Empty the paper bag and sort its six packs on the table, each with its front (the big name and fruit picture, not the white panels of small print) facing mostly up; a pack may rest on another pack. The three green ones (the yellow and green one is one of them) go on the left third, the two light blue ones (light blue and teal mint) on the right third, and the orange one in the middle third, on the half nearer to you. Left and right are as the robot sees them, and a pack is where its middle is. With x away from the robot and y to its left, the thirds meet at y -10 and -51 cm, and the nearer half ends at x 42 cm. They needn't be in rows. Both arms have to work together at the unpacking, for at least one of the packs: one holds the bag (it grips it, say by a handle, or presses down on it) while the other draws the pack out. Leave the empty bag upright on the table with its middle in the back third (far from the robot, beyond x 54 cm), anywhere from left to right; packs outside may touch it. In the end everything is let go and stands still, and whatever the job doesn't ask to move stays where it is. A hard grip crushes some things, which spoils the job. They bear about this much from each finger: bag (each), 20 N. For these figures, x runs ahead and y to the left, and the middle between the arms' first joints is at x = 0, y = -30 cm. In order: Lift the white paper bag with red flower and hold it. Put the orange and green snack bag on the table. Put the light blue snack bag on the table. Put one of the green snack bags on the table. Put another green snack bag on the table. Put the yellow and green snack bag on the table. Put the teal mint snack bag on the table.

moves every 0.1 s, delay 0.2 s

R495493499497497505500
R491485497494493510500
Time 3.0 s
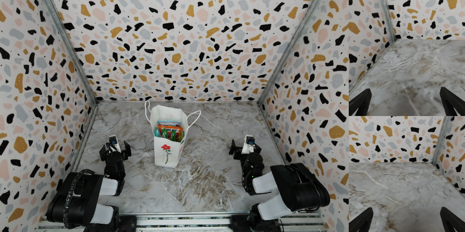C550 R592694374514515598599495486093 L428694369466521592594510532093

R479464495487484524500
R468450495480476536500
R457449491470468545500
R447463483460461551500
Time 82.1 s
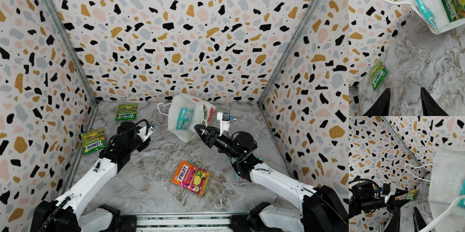C550 R524646361419488558538564567019 L473671371532552579567546442041

R501503502495501502500 L559467493481493475500
R501503502495501502500 L553470493482493477500
R501503502495501502500 L537479496486493483500
R501503502495501502500 L526484497490494488500
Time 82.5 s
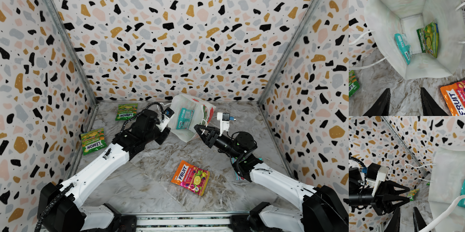C550 R524646361419488558538564567019 L497658369546555569575516436041

R501503502495501502500 L512492498494495493500
R501503502495501502500 L506495499498497496500
R501503502495501502500 L502496501
R501503502495501502500 L502495502
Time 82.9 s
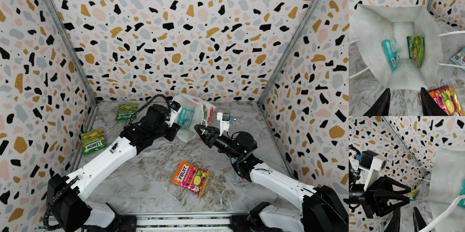C550 R524646361419488558538564567019 L505655368550557565579499439041

R501503502495501502500 L502495502
R501503502495501502500 L501495502
R501503502495501502500 L502495502
R501503502495501502500 L502495502
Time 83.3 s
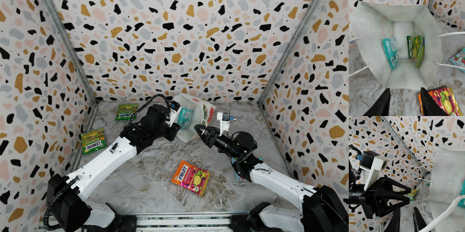C550 R524646361419488558538564567019 L505655368550558565580498440041

R501503502495501502500 L501495502
R501503502495501502500 L501495503
R501504502495501502500 L500495503
R501503502495501502500 L500496502
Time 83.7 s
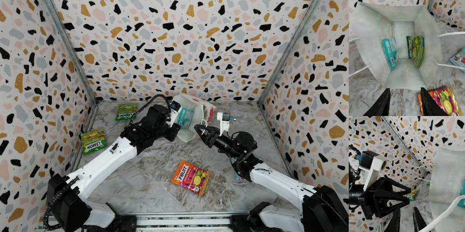C550 R524646361419488558538564567019 L505654368550557565580498440041

R501503502495501502500 L500497501
R501503502495501502500 L500498501
R501503502495501502500
R501503502495501502500
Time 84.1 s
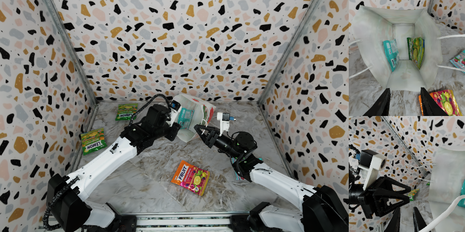C550 R524646361419489558538564567019 L505654368550556566580498440041

R501503502495501502500 L506506505497504499500
R501503502495501502500 L512513510494508497500
R501503502495501502500 L525528518489516493507
R501503502495501502500 L533540523484522489507
R501503502495501502500 L539543522482524488508
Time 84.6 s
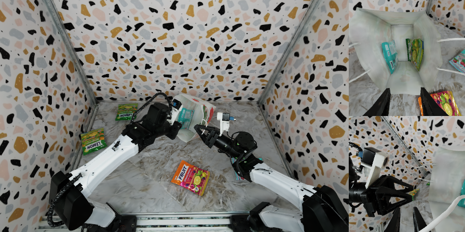C550 R524646361419489558538564567019 L507655371553557563579496438042

R501503502495501502500 L543539517483524488500
R501503502495501502500 L543529508487520490500
R501503502495501502500 L541523503490515493500
R501503502495501502500 L537522500492510497500
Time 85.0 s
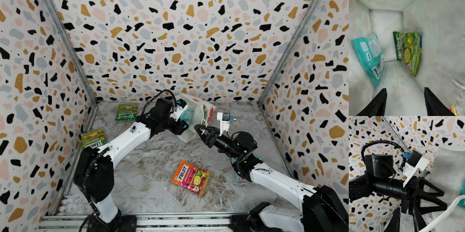C550 R524646361419489558538564567019 L517671381566562543567478429051

R501503502495501502500 L535524499492507499500
R501503502495501502500 L532526498492505501500
R501503502495501502500 L527527500491503501500
R500504501496500501500 L519524503492501501500
